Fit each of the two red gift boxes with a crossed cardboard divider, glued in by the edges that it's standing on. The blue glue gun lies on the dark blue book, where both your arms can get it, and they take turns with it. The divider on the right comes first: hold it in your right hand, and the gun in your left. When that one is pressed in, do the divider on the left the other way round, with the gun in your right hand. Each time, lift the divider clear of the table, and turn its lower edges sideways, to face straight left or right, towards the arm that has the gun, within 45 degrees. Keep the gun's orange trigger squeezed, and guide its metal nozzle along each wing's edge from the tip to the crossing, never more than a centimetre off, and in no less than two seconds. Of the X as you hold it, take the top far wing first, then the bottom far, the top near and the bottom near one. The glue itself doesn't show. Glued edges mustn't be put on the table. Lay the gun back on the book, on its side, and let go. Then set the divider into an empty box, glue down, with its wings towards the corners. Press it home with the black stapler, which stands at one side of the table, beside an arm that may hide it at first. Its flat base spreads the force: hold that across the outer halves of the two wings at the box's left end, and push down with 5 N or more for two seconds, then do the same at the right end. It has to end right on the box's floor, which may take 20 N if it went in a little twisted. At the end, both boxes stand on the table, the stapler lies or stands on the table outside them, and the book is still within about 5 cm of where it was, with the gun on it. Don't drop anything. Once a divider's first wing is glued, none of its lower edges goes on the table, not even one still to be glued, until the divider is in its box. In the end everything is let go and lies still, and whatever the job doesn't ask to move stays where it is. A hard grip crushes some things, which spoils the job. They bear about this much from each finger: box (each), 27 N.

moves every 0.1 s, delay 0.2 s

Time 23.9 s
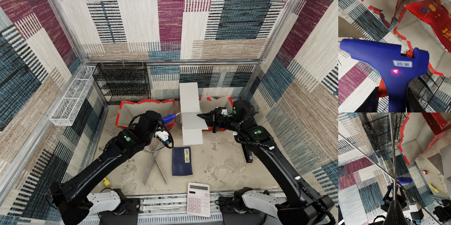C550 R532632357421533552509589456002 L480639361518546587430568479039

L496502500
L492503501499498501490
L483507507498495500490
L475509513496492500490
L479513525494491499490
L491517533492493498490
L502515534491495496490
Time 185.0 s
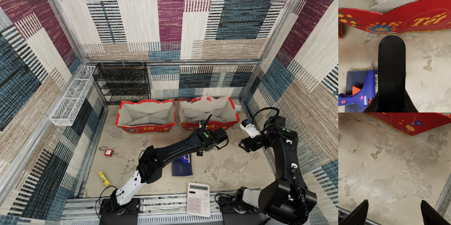C550 R600677346484590540590497543077 L542690353502583556600502494026

L457471517498502503500
L463477517499501502500
L475486512
L475488515499501501500
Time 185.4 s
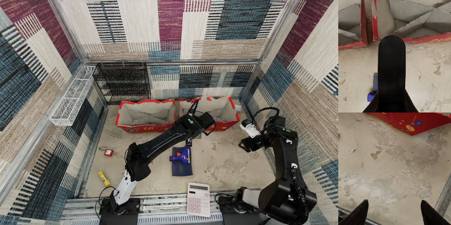C550 R600677346484590540590497543077 L524673360500583555600503495026

L473488519
L467487524499500499500
L473487521
L474489522500500498500
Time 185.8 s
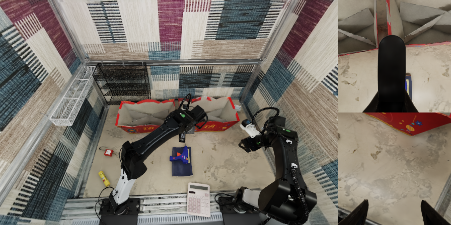C550 R600677346484590540590497543077 L516671364498585553600505495026

L476493523
L473495526499502497500
L478495523
L478493527502501496500
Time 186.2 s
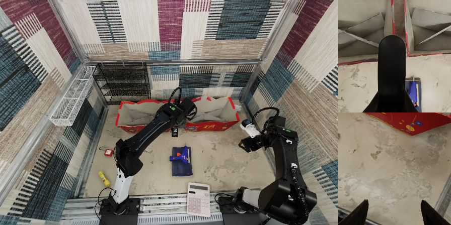C550 R600677346484590540590497543077 L506669371497586551600505497026

L479493527503501496500
L477493531503501495500
L482493527504501495500
L479493528505500495500
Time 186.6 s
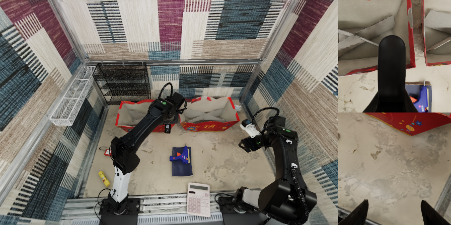C550 R600677346484590540590497543077 L494670378496588547600506498026

L479494529506501496500
L475493532506501495500
L480490529507501495500
L477490529508500496500
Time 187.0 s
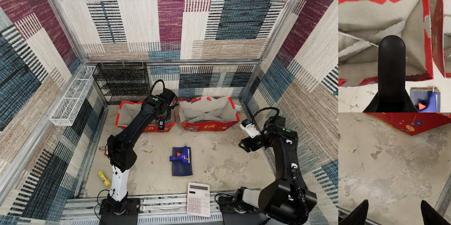C550 R600677346484590540590497543077 L485672384496589546600505500026

L477492528508501496500
L472493529508501496500
L477490526508501496500
L475489527508500496500
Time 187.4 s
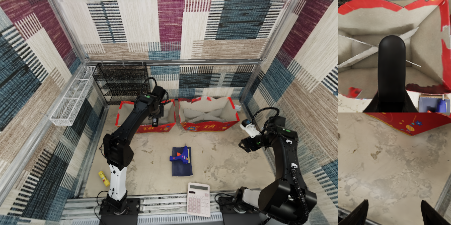C550 R600677346484590540590497543077 L475673390495589546600504501026

L475489526509501496500
L471491528509501496500
L475491525508501497500
L473491525508501497500
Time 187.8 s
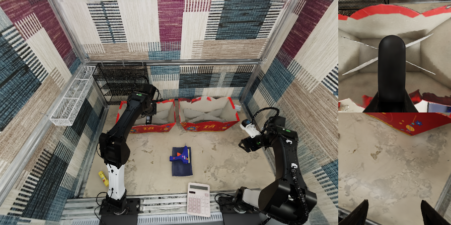C550 R600677346484590540590497543077 L465674395495589546600504503026

L473493525508502497500
L469496527508502497500
L474497525508501497500
L473500524507501498500
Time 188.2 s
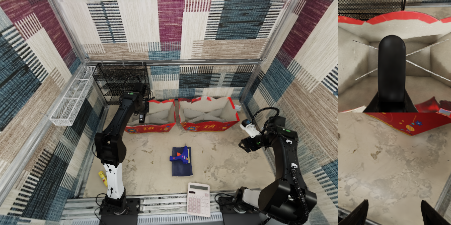C550 R600677346484590540590497543077 L454675399495588547600503504026

L474504524507502498500
L473506525507503498500
L473507524506502499500
L480510523506502499500
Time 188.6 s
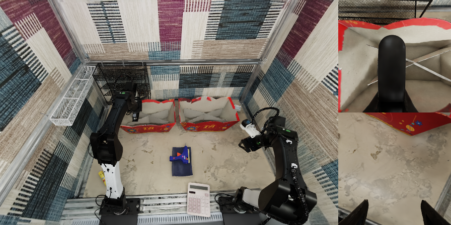C550 R600677346484590540590497543077 L443676401495588547600502506026

L490514522506502499500
L495519521505503499500
L496517520505502498500
L495513521506501498500
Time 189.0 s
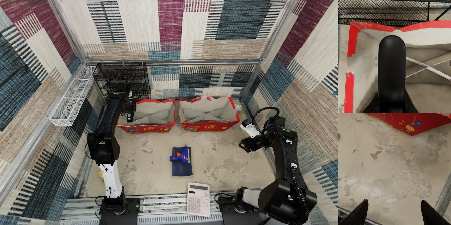C550 R600677346484590540590497543077 L436678403494588548600503506026

L494510522507501498500
L496510520506501499500
L499510519506501499500
L500511519506501499500
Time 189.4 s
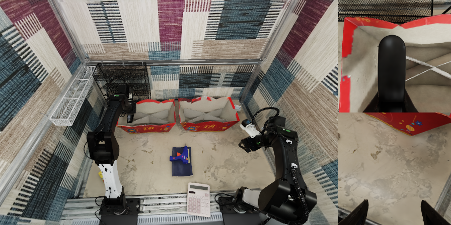C550 R600677346484590540590497543077 L434682403495588547600503505026

L501511518506501498500
L501507518506501498500
L501503518507501498500
L500500518507501498500
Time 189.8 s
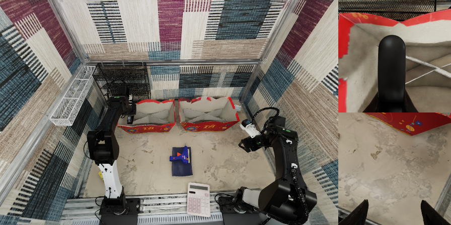C550 R600677346484590540590497543077 L434685403495588547600503505026

L500500517506500498500
L500499517506500499500
L500499517506500499500
L500499516506500499500
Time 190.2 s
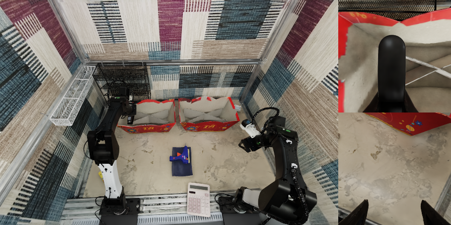C550 R600677346484590540590497543077 L434686404496588548600503505026

L499500513504500499500
L499501509
L500501505
L500497503
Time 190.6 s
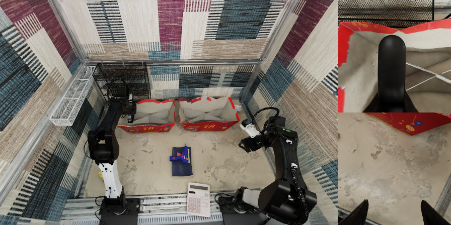C550 R600677346484590540590497543077 L434686407496586551600502505026

L501494502
L501494501
L501495501
L501497500
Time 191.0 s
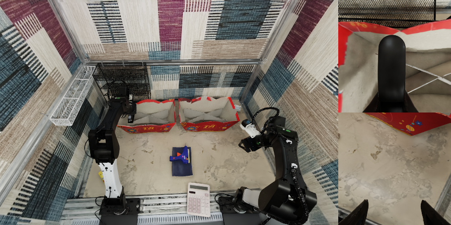C550 R600677346484590540590497543077 L434687408496586551600502505026

L501498500
hold
hold
hold
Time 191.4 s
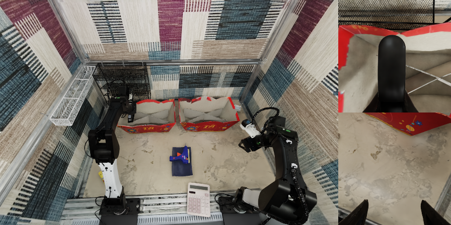C550 R600677346484590540590497543077 L434686408496585552600501505026

L501503499
L501506499
L501512499500501499500
L501517499
L501523498500501498500
L501524497
L500517498
L499512499501501499500
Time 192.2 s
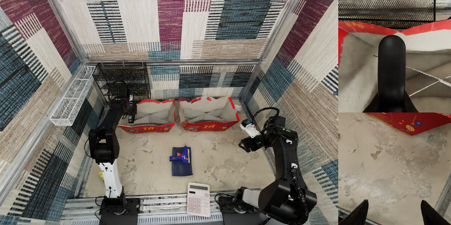C550 R600677346484590540590497543077 L434689408497585553600501504026

L499510500
L499513499
L498514497
L498514497
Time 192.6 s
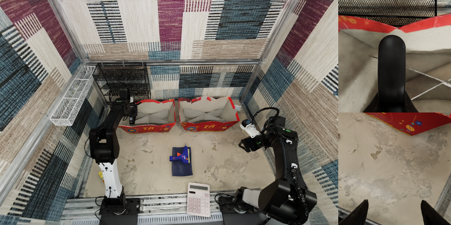C550 R600677346484590540590497543077 L435693409498585553600499504026

L498516496499501499500
L498515496
L498513496
L497511495
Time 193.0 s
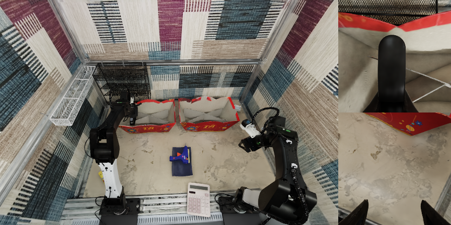C550 R600677346484590540590497543077 L435695409499584554600499503026

L497511494
L497511494
L497511494
L498510493
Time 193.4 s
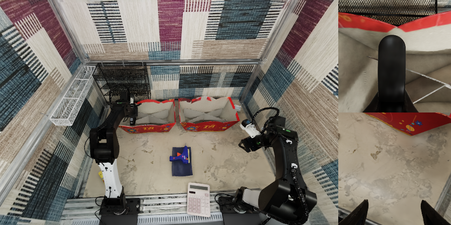C550 R600677346484590540590497543077 L435695410500584555600498503026

L499510492497500500500
L499509492496500500500
L499509493496500500500
L499509493496500500500
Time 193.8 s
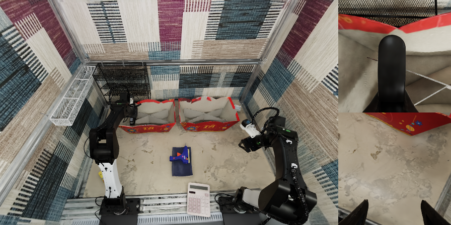C550 R600677346484590540590497543077 L435695410500583556600498503026

L499509493496500500500
L499509493496500500500
L499509493496500501500
L499508494496500501500
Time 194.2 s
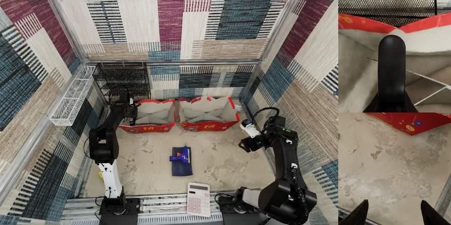C550 R600677346484590540590497543077 L435695410500582557600498503026

L500508494496500501500
L500508494496500500500
L500508494496500500500
L500508494496500500500
L500507494496500500500
L500507494496500500500
L501507495497500500500
L500506496
L500506496
L500506496
L500506496
L501505496
L501505496
L500505496
L501505496
L500505496
L500505496
L501511500
L501517503
L500516503
L500516503
L501516503
L501516503
L500516503
L500516503
L501516503
L501516503
L501516503
L501516503
L501516503
L500516503
L500516503
L501516503
L501516503
L500516503
L501516503
L501516503
L501516503
L501516503
L501516503
L501516503
L500516503
L501516503
L501516503
L500516503
L501516503
L501516503
L501504502500500500500
L501492500503500500500
L501483500505500500500
L500473500507500500500
L501474501506500500500
L501475503507500500500
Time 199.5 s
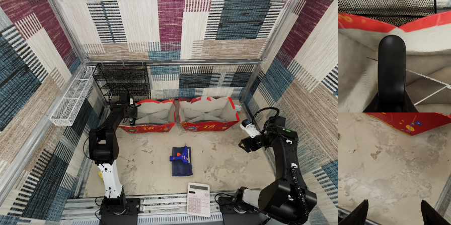C550 R600677346484590540590497543077 L435696410500582557600498502026

L500476505507499499500
L501475506508499499500
L501475507508499499500
L500475507508499500500
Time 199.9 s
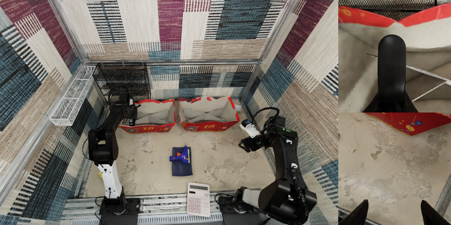C550 R600677346484590540590497543077 L435696408500583555600499501026

L500476508508499500500
L500476510509499500500
L500477512509499500500
L500477513509499500500
